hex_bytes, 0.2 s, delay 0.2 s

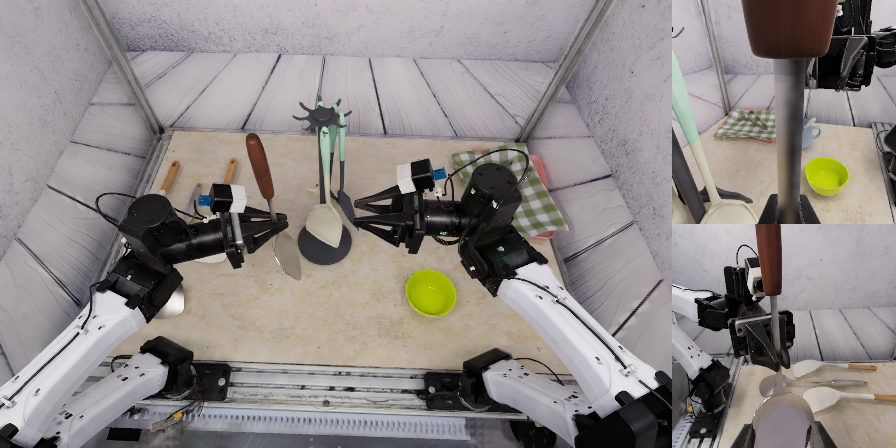R 50 469 335, -100 0 7, 7 0 100, 26. L -87 506 342, 96 0 28, 28 5 -96, 7. Camera 825, 1 83 56, 100 -2 0

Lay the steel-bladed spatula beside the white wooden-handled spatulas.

80882170B7BA7F6809B296EC6877E0AE85456B0FFF
